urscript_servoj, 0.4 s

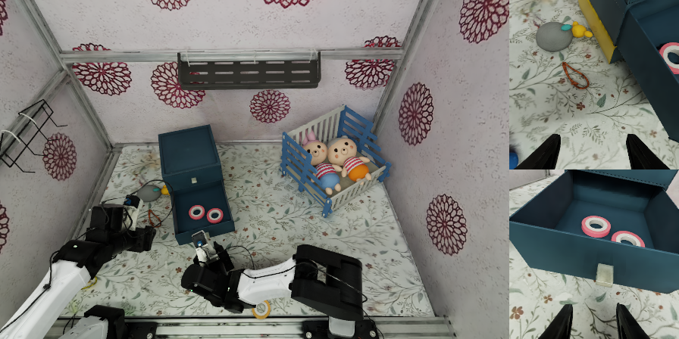R joints 77 102 49 10 49 27, 214 66 98, 84 31 -44, 40 -91 13, 42. L joints -9 51 36 -37 0 0, 255 265 133, 63 -9 -77, -16 -99 -1, 64. Camera -139 -80 884, 64 0 -76, -1 -100 -1
servoj([1.3388, 1.7717, 0.8625, 0.1678, 0.8478, 0.4738]) # right
rq_move(141) # right
servoj([-0.1558, 0.8884, 0.6303, -0.6430, -0.0081, 0.0014]) # left
rq_move(82) # left

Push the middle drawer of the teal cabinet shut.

servoj([1.3495, 1.8085, 0.8549, 0.3178, 1.0012, 0.5481]) # right
rq_move(144) # right
rq_move(84) # left
